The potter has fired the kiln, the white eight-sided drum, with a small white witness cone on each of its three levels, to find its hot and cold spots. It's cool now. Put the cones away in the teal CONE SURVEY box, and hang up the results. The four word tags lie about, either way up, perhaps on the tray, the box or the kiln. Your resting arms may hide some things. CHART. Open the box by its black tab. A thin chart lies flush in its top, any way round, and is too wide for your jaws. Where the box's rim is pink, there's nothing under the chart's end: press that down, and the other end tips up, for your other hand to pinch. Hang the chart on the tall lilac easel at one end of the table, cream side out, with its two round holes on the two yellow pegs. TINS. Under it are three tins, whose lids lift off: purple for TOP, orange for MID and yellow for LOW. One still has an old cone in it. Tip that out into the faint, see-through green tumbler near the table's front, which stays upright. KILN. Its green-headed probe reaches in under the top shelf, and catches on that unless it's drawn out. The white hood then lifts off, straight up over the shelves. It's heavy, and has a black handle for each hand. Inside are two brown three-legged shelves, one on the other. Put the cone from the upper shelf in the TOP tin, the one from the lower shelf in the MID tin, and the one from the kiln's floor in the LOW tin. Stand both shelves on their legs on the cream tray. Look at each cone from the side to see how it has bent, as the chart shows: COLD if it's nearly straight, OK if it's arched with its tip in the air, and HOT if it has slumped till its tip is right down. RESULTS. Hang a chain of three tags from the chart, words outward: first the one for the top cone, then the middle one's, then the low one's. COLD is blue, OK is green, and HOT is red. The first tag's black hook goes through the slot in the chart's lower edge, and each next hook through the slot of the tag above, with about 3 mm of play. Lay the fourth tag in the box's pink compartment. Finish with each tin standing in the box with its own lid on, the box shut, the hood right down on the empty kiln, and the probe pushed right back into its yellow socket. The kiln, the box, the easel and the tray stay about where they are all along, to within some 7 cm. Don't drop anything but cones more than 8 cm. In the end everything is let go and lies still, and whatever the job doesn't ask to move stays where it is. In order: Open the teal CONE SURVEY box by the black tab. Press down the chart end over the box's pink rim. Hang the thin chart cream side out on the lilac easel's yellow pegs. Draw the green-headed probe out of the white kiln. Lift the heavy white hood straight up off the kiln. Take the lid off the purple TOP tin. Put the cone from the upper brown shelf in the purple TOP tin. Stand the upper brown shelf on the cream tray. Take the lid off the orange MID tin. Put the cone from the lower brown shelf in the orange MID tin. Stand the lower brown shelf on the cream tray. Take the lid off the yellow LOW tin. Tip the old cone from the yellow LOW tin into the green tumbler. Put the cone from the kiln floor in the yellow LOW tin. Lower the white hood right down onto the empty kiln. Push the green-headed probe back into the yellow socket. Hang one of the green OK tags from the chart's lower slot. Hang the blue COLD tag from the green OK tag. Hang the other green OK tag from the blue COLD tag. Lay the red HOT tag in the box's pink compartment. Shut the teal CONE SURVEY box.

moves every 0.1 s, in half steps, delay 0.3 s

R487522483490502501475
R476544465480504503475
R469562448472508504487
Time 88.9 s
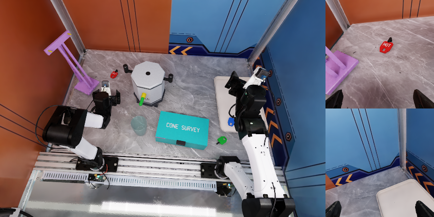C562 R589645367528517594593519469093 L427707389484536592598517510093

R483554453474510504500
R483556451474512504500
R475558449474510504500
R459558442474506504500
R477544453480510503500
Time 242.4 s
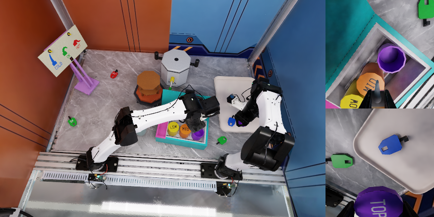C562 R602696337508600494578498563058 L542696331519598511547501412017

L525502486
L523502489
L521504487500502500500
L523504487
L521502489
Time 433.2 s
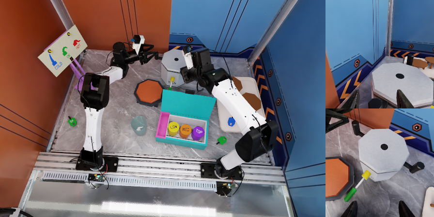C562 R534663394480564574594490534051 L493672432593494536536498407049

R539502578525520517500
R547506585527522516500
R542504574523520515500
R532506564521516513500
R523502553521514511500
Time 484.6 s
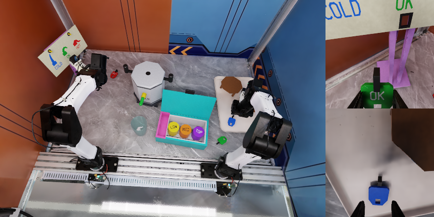C562 R604712355504599513595500470032 L401678393425551543553507584038

L482472535519486513500
L482474531517488511500
L482474529515490511500
L483476525515490509500
L481478523513490509500
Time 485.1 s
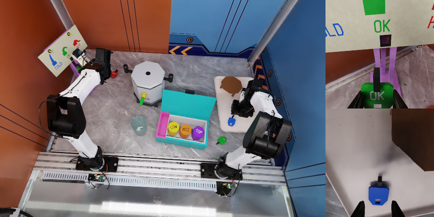C562 R604712355504599513595500470032 L401675400421543543549504587038

L479480523513490509500
L481482519511490509500
L483482515509492510500
L485482511509492510500
L484482507508492508500
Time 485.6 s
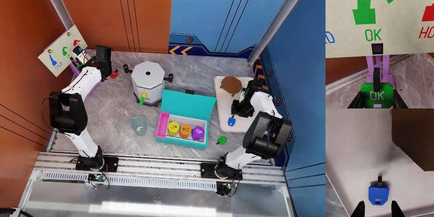C562 R604712355504599513595500470032 L400674403420541543548503588038

L486482507508492508500
L486484507508492508500
L488486505508494506500
L492492502504496504500
L496494500
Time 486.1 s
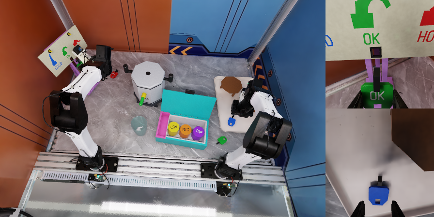C562 R604712355504599513595500470032 L399673404418539542547502588038

hold
hold
hold
hold
L494504506
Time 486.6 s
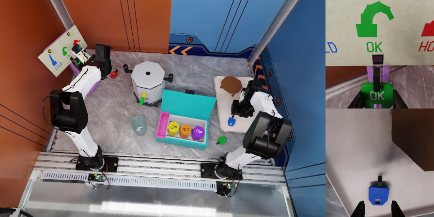C562 R604712355504599513595500470032 L398672405416536541545501589038

L490506509
L490508509500502500500
L490508509
L490508509
L488514507
L488518507
L494522504496504496500
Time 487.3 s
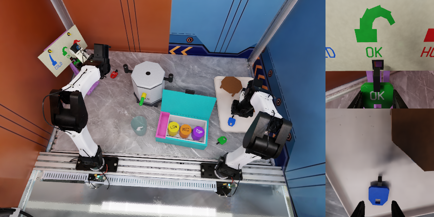C562 R604712355504599513595500470032 L395671406416534541544501590038

L502524504496504496500
L506526504496506494500
L506522502496506494500
L506520502496506494500
L506520502496504496500
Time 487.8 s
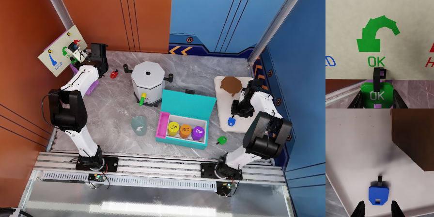C562 R604712355504599513595500470032 L393671407415534540543501590038

L506518500496504496500
L504516498
L504514498
L502508500
hold
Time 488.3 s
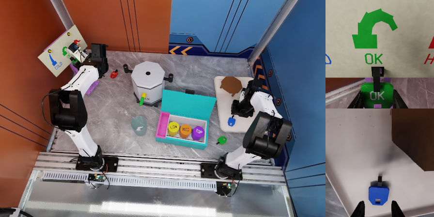C562 R604712355504599513595500470032 L394673407416536541545501590038

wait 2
L498500500
L494500502
L492500502
L488500505
L490498505
L494496504
